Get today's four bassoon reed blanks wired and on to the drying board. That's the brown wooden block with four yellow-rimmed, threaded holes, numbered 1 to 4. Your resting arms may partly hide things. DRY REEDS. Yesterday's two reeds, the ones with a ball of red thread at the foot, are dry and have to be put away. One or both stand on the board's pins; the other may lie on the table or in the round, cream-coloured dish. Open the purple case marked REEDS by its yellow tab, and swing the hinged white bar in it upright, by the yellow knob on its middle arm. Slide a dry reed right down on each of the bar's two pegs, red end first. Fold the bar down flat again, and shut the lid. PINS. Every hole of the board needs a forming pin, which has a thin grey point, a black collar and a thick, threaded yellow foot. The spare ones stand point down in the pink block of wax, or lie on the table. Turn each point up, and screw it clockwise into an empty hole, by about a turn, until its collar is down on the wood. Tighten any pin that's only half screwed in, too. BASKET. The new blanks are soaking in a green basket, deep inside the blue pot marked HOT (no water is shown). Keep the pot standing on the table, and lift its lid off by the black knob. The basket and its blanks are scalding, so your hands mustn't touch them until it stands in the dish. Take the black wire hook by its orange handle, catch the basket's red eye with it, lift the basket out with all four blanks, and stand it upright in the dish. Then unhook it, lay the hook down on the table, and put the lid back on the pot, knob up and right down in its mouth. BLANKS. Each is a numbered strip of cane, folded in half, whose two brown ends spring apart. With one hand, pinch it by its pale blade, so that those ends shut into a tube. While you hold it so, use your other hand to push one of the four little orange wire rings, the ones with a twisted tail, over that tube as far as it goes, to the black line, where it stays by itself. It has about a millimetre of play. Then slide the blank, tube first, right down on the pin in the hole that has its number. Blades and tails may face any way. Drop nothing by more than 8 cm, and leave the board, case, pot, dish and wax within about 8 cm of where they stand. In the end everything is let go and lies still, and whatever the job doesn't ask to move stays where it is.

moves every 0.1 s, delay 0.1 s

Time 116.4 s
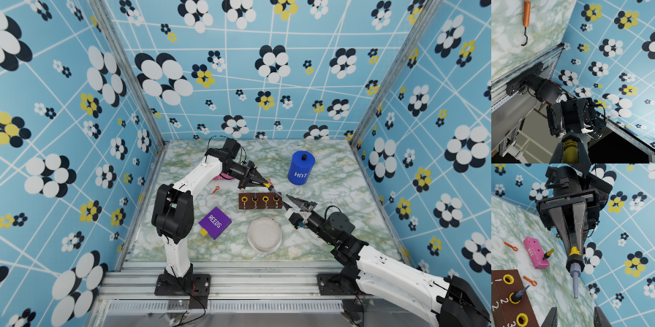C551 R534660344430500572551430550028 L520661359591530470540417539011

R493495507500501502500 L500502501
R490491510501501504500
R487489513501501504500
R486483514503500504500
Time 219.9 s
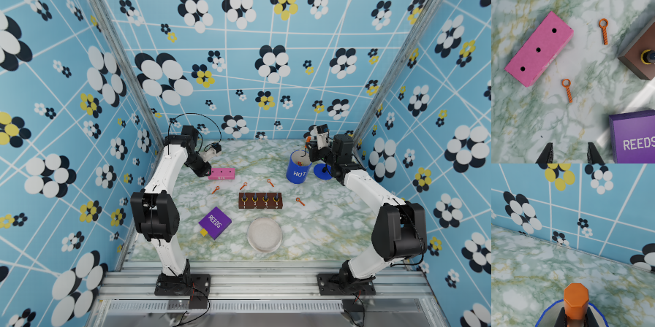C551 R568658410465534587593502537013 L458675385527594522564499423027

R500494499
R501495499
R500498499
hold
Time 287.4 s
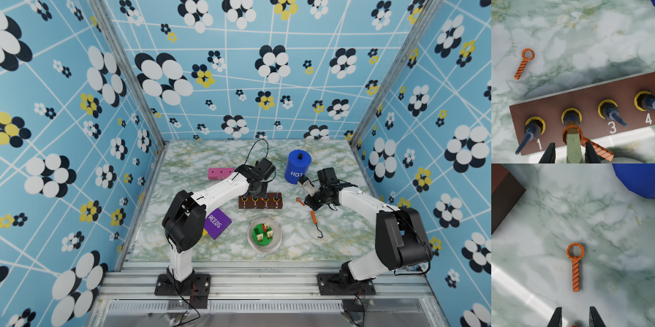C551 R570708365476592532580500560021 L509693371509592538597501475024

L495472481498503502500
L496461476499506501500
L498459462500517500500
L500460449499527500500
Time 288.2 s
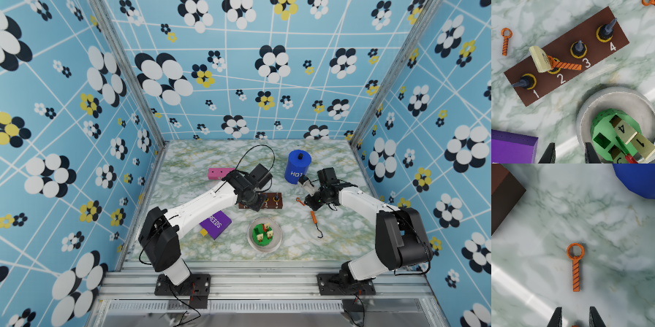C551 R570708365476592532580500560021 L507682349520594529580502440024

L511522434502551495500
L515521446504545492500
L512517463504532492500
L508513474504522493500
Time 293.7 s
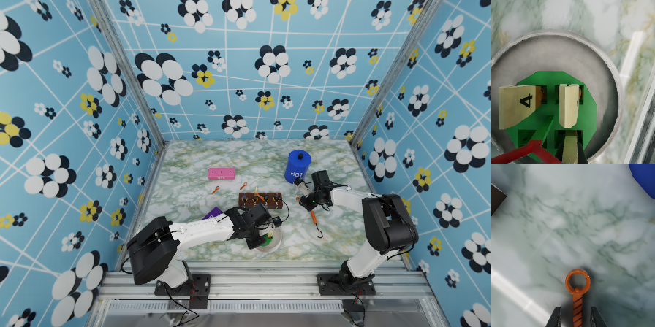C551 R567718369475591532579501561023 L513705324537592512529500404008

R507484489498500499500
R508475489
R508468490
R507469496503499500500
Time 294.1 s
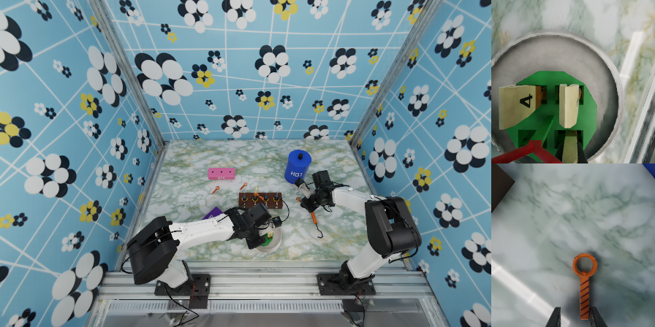C551 R568716366476593529579502561023 L514705324537592512529500404008

R507471501504500500500
R504478504504499500500
R503482505504499500500
R502484506504499501500
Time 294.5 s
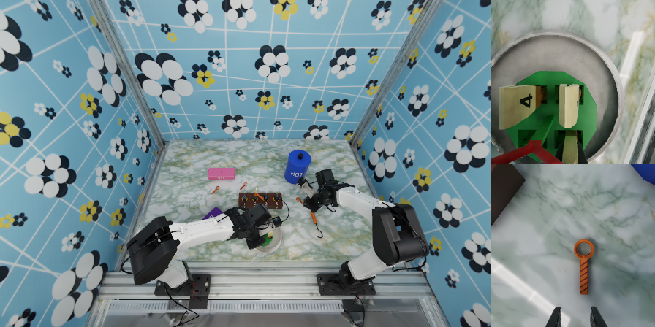C551 R569711364476593529579502561023 L514705324537592512529500404008

R502485507504500501500
R502484507504500501500
R501484507504499501500
R501486506504499501500
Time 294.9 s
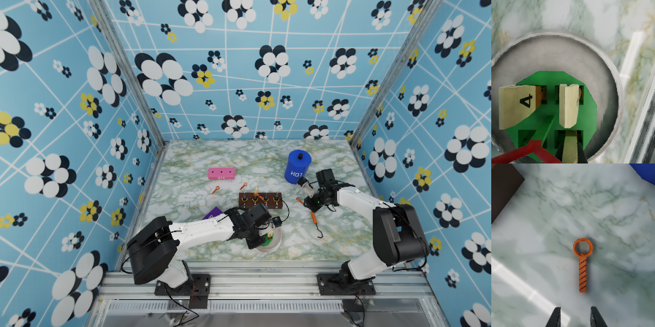C551 R570710364476592529580501560023 L514705324537592512529500404008

R500491504
R499497500
hold
hold
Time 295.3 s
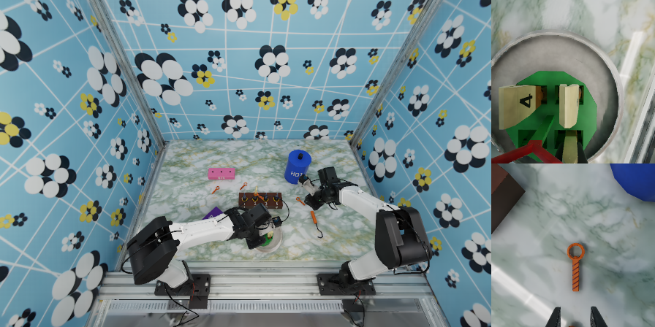C551 R570707366476592532579500561023 L514705324537592512529500404008

hold
hold
hold
hold
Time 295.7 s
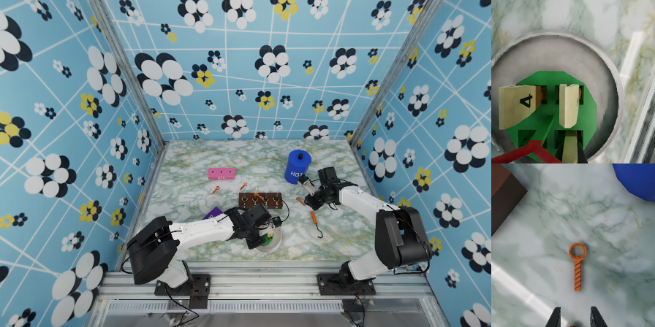C551 R570707365475591532579500561023 L514705324537592512529500404008

R499502503
R499503505501501500500
R497507508
R496512510502501500500
R496517511
R496521511
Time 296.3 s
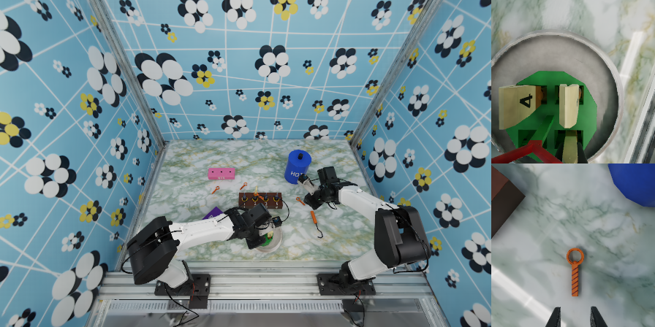C551 R569708367475591533579500561023 L514705324537592512529500404008

R495523508
R495524506
R495523503498501499500
R496522500497501499500
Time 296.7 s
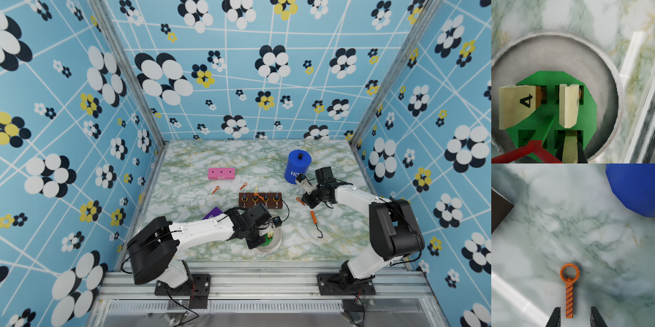C551 R568712370474590535579499561023 L514705324537592512529500404008

R498520497497501499500
R499517497497501499500
R499514496
R499514495497501499500
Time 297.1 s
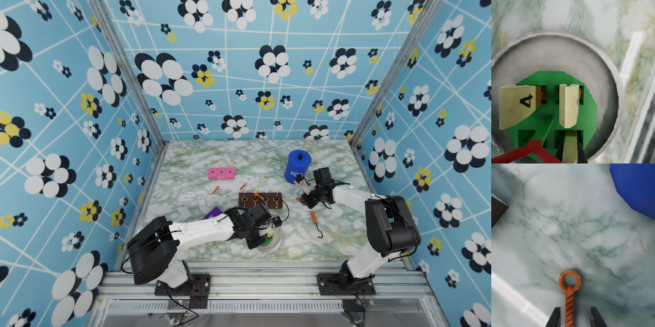C551 R568714371474590534579500561023 L514705324537592512529500404008

R499513495498501499500
R499513495
R500513495497501499500
R500511495497501499500
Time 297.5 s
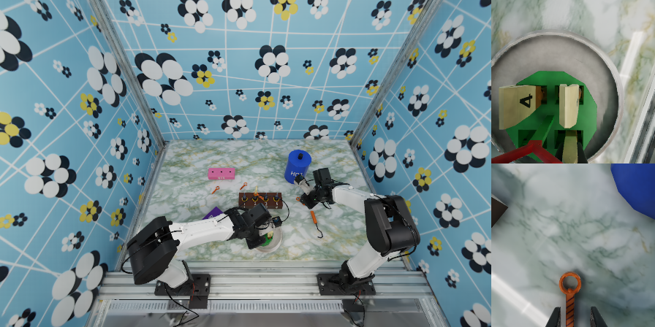C551 R567715371474590534579500561023 L514705324537592512529500404008

R501507497498501499476
R501503498500501499476
R501501500500501499493
R502501500500500499495
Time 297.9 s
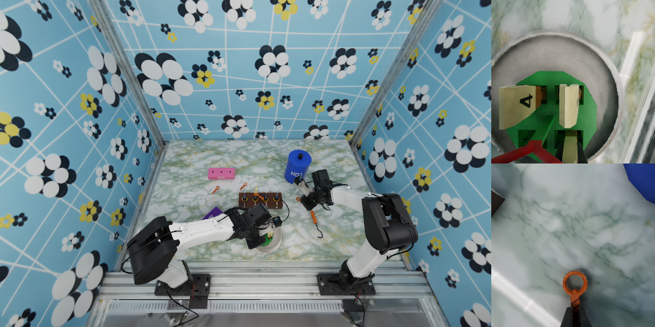C551 R567717370474591532580501561006 L514705324537592512529500404008

R502501499500500499495
R502501499500500499495
R502501499
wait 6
R501501498
R500498498499500500495 L498498499
R499496497498500501495 L496496497499500502492
R492484499500502507495 L495489496
R484472502501504513495 L494481496499500503492
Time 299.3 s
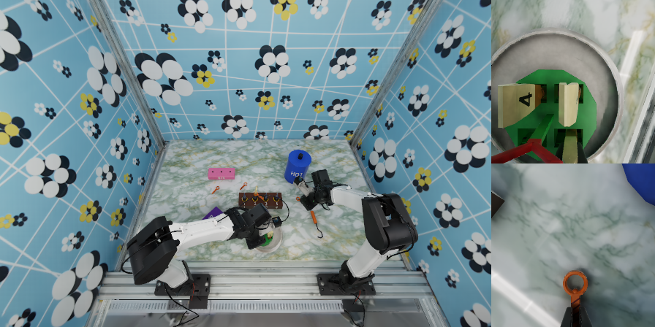C551 R567717370474591533580501560006 L513705324537592511529500404008

R473451509504509526495 L493473497498498502492
R462432517508513538495 L491468498498496502492
R460419523508519547495 L486471504496489501492
R461413525506523553495 L480475509494481501492
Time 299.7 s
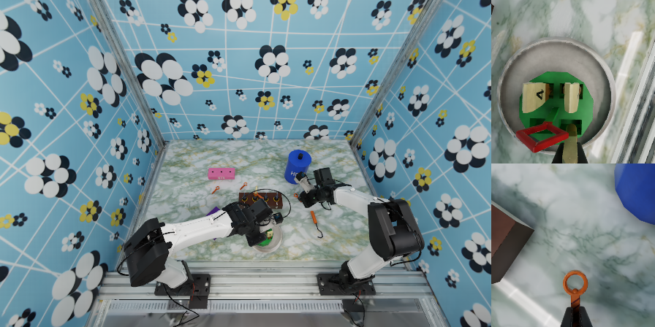C551 R561708372461584538584515552006 L513697325536592512531500405008

R471417523500526555495 L476482520490470499492
R480421521495527555495 L475485528487461495492
R488424520490527555495 L485483537486456487492
R493425519488526555495 L495479542486454480492
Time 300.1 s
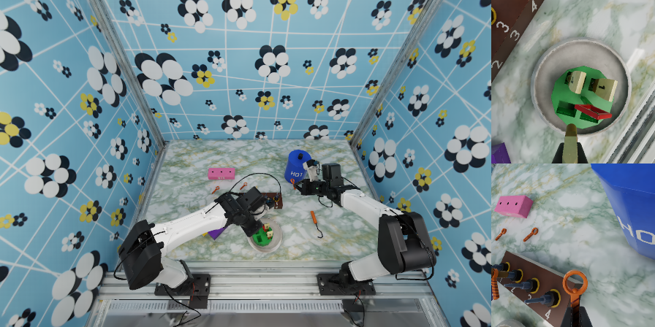C551 R554689378440560553579555527006 L507691333534593516557493418008

R497427517486523555495 L513470549487456470492
R500428515485521555495 L526463557490458462492
R501432513484517554495 L537457564491463456492
R502434511484515552495 L542453568492468451492
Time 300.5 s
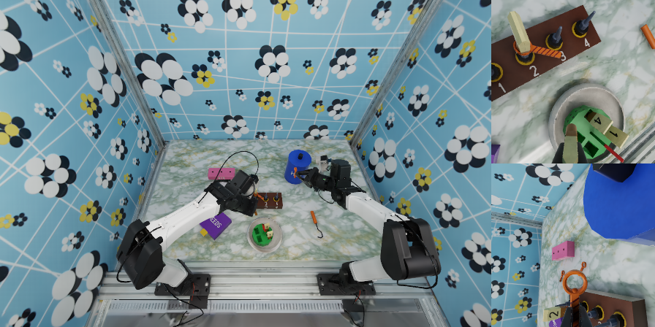C551 R554675383433539563546589494006 L508683349547584525583467454008

R498442508487510544495 L544447570493474447492
R495449505491507537495 L544439571495479444492
R490459501496504525495 L541435567496486442492
R487468499500501516495 L538432563497491441492
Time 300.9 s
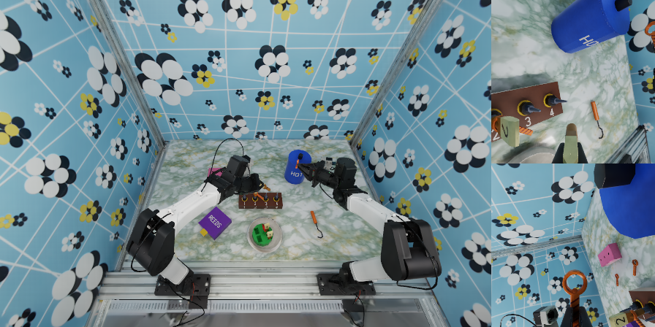C551 R555666386431524569505596472006 L518673370571560538569429484008

R486473499504500509495 L530440552497497443492
R487476499506499505495 L524446542497502446492
R491478499507499503495 L519460529497505455492
R494479500507499502495 L515471519497507463492
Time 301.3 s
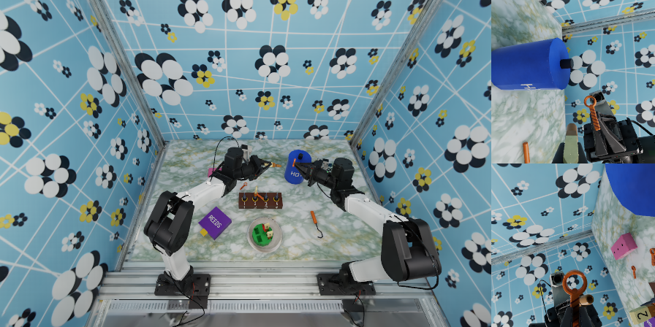C551 R551663386429520568496595468006 L526664388587523543527404497008

R496480500507500501495 L515480509499507475492
R498480500507500501495 L514484505500505483492
R498480500507500501495 L512485501502504490492
R499480500507499501495 L511487499503503494492
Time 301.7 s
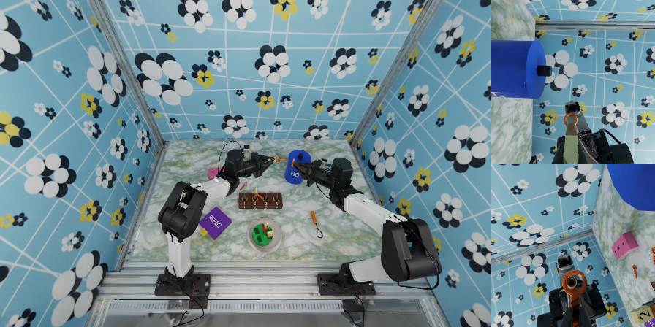C551 R550663386429520568496595468006 L531663393591505540504400504008

R499480500507499501495 L510491498503503496492
R499481500507499501495 L510495496503503497492
R499482500506499501495 L508498496502502498492
R499486500505499501495 L506498497502502498492
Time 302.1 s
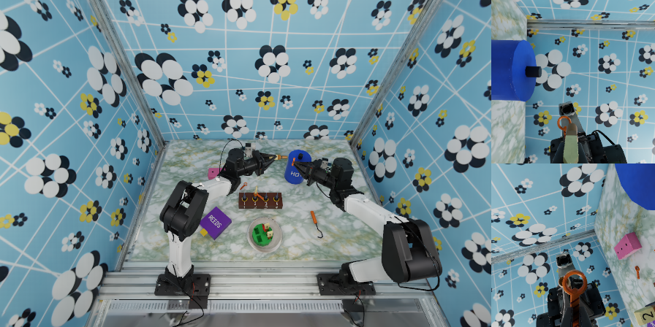C551 R550661386429518569496596471006 L532661393592503540502400503008

R499491501 L504498498502502498492
R499495501 L504498498503502498492
R499498501 L504498498503501498492
L503498498
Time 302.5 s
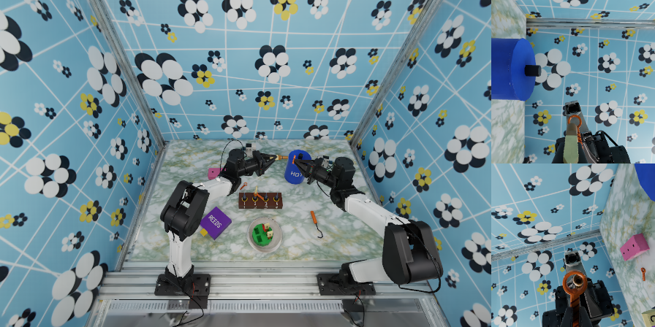C551 R550658386429515569495597475006 L533661393592503539502400502008

L502497498
R499502500 L501498499
R500502500
R500502500
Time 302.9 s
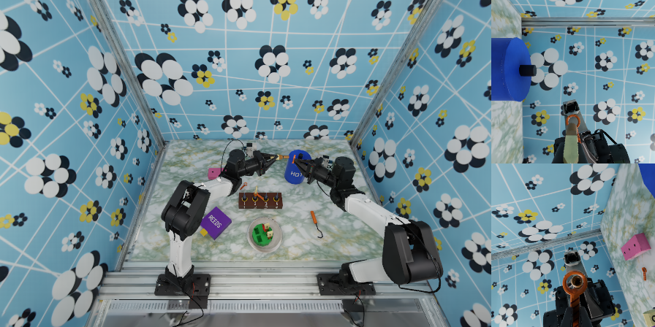C551 R550658386429514569495597475006 L533660393592500539500400500008

R500502500 L500502500
R500503500 L500502499
R500502500
R500502501
R500502501
R500502500
R500502500
R500503500
R500502500
R500502500
R500502500
R500502500
R500502500
R500502500
R500502500
R499503501
R497503502
R496503502
R495501501
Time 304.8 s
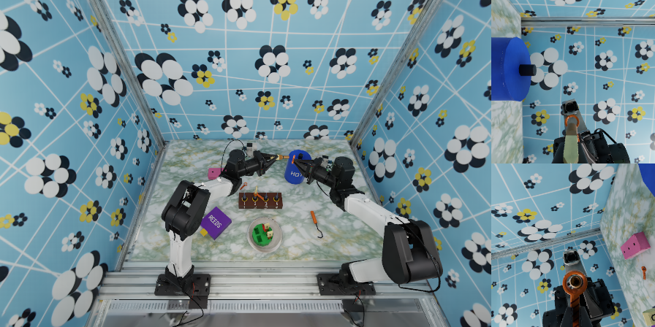C551 R549658386428515568495597474006 L533660393592500539500400500008

R496499501
R496498502
R496497502
R496497503
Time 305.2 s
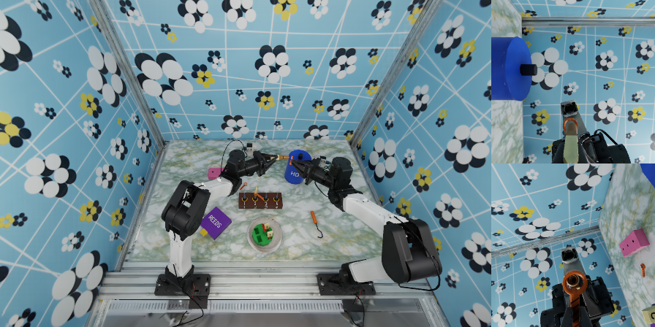C551 R547659385428515567496596473006 L533661393592501539500400500008

R496497503
R497497503
R498498503
R498498504
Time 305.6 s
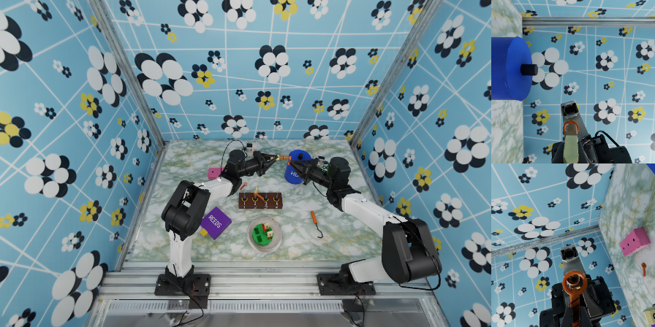C551 R545659385428515567496596473006 L533661393592501539501400501008

R498498505
R498497505
R498496505
R498497504
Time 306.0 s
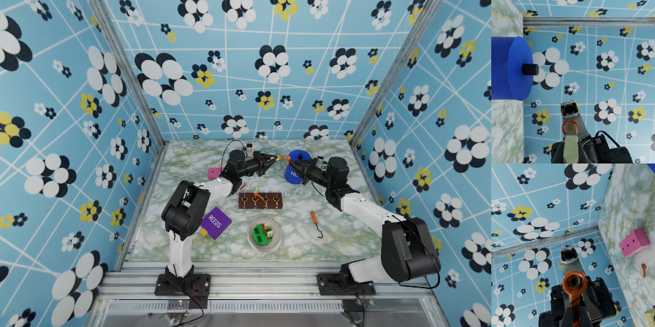C551 R544659386428516567496596473006 L533661393592501539501400501008

R497497504
R497497504
R496496503 L501498500
R495497502 L501498500
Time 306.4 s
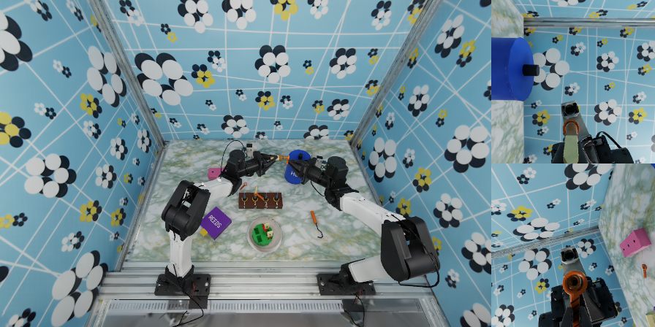C551 R544659386428516568496596473006 L533661393592501539501400501008

R495497502 L501498500
R494497501 L501498500
R495497501 L500498500
R497497501 L500498500
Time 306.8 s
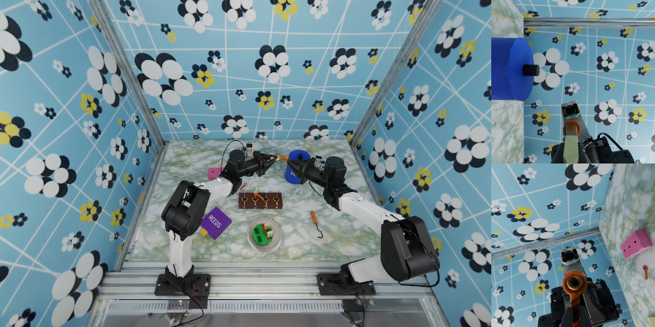C551 R543659386429516568496596473006 L533661393592501539501400501008

R497497501 L501498500
R497497500 L501498499
R497497500 L501498500
R497497500 L501498499
R497497500 L501498499
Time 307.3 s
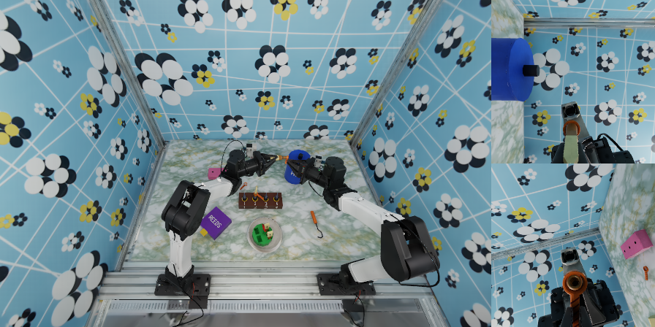C551 R543659387429516569496596473006 L533661393592501539501400501008

R498497500 L501498499
R498497500 L501498499
R498498500 L501499499
R498498500
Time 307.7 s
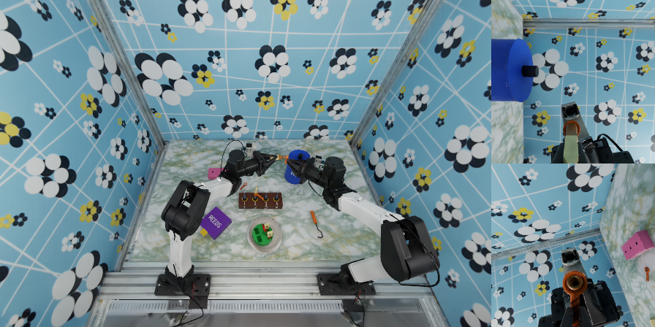C551 R542659387429515569495596474006 L533661393592501539501400501008

R498499500 L502499499
R499498500 L502499499
L502500499
L502500499
L502500499
hold
L502500499
R500500500 L501501499
L502501498
L502501498
L501501498
R500501500500495501495 L501501498
R499501500500489502495 L501502498
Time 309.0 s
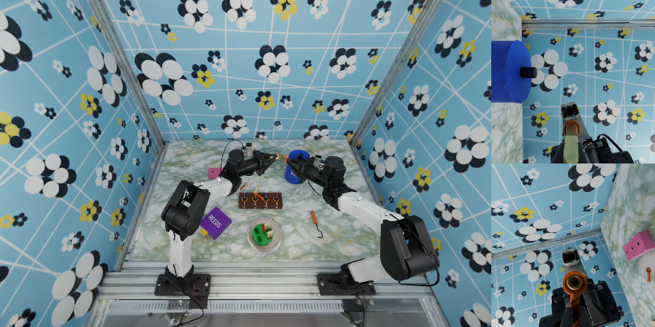C551 R542658387429515569495597474006 L533660394592500540500400500008

R498501499500484504495 L501501498
R498501497500482504495 L502501497
R497500495500481504495 L502500496
R497499494500481504495 L503500496500503500492
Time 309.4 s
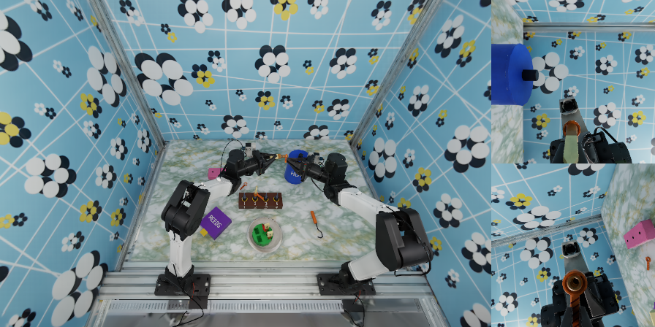C551 R541659387419512557496596474006 L533661394591501540501400501008

R502499497501484504495
R503499499501484505495 L498500501
R503500500500490503495 L498501502
R501500501500495502495 L498501502
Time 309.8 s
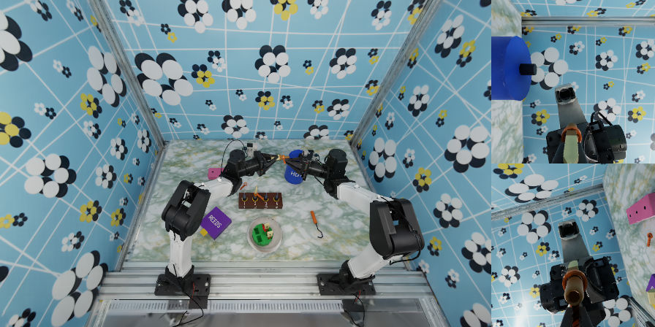C551 R540659387409508541496596474006 L533661393592501539501400500008

R500499500
R498500500
R497500500
R496500500
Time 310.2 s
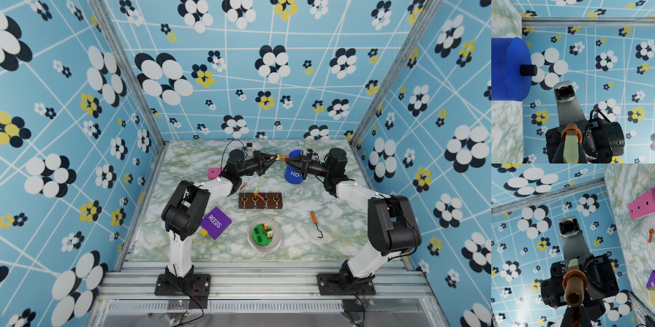C551 R540659387408507538496596473006 L533661393592501539501400500008

R495500500
R493500500
R492500500
R492500499
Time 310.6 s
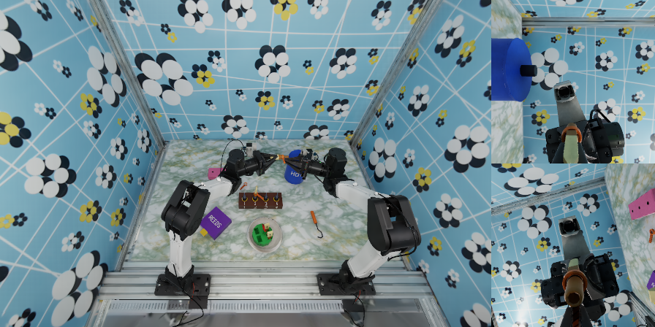C551 R540659387408506538496596474006 L533661393592501539501400500008

R491500499
R490500498 L502501499
R491500498 L502501498
R492500498 L503501498
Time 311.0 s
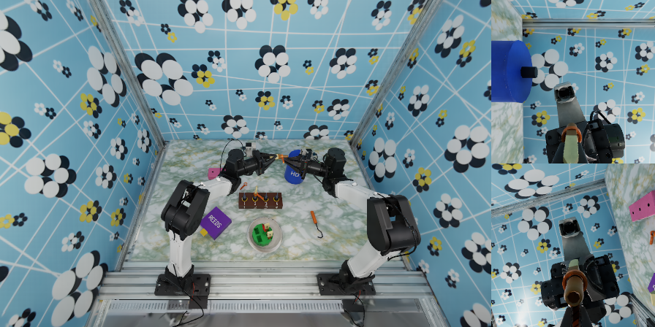C551 R539659388408506539495596474006 L532661394592501539501400500008

R492500497 L503501498
R492500497 L503501497
R492500497 L504501497
R493500497 L504501497
R493500497 L504501497
R493500497 L504501497
R493500497 L504501497
R493500497 L504501497
R493500497 L504501497
R493500497 L504501497
R493500497 L504501497
R493501497 L504501497
R493500497 L504501497
R493501497 L503504498499500501492
R493501497 L503506499498500502492
R493501497 L502514504494496506492
R493501497 L501523510491493511492
R493500496499499500517 L498534517486487520492
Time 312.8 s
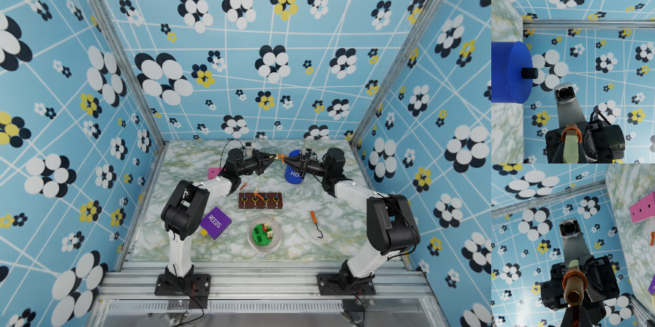C551 R539659388409507540495596474006 L532661394592502540502400501008

R492498494500498500517 L495543523482481528492
R492497492500497500513 L488549521480477537492
R503498499 L475548523482473543492
R512498504500503500500 L461546516484474549492
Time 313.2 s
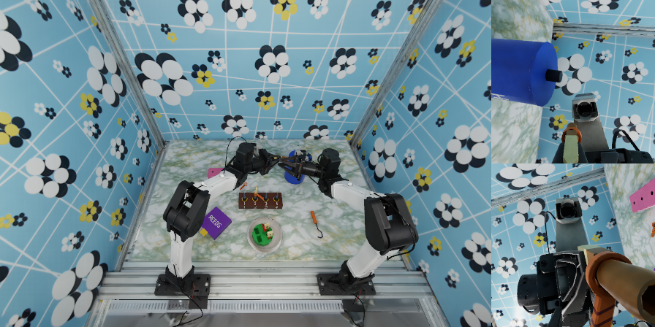C551 R533659385406507534497596473021 L537666396587526543521403515008

R514498503 L454545505485477553492
R519499502 L449544487486483557492
R523500500 L445543473486488561492
R533502505503506496500 L442539461488494564492
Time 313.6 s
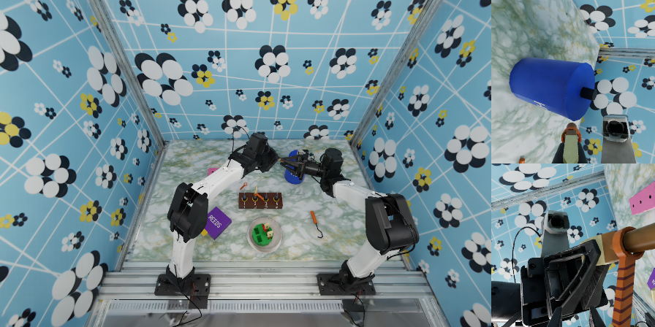C551 R537659386407506536496596473021 L535668396564560549554420527008

R539504509505510493500 L439533454490500566492
R542507517511517485500 L442528450492506565492
R544509523515523479500 L444523450494510563492
R546510528520529469500 L453522460497511554492
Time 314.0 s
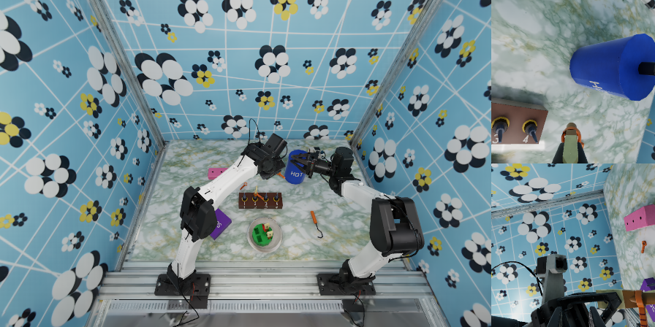C551 R548659390411509545500598481021 L531672381532585541586456525008

R549510531523532462500 L459521470499511546492
R553513526521531455500 L464520486501506535492
R557517521518530451500 L468518498503502525492
R560525512513526447500 L469514506504499518492
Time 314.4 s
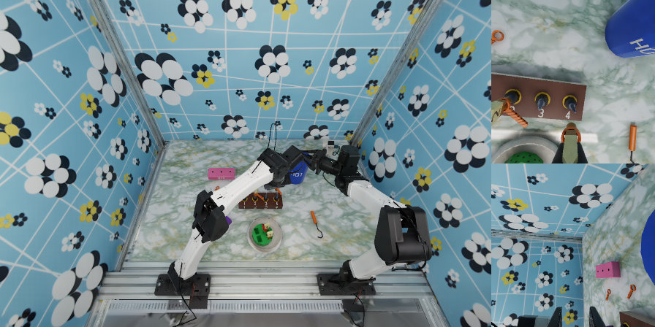C551 R559659397431521569530595500021 L530677369510593535598486511008

R561531505508523444500 L470512509504497515492
R560538495502518442500 L471509509505497513492
R559543487497514440500 L471505509505496512492
R553549477491507441500 L471503509505496512492
